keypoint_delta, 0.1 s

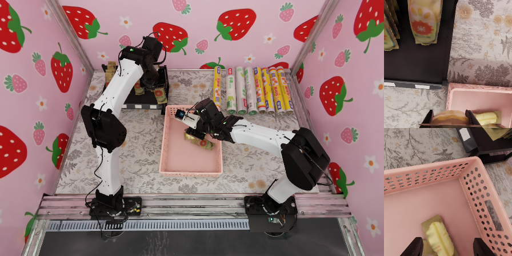R -16 755 469, -54 69 48, 37 -32 87, 54. L -152 679 615, 8 93 35, 99 -12 8, 32. Camera 889, -1 86 51, 100 1 0

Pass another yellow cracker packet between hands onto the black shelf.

R502503522529525442495544447 L486512530479499513487487523
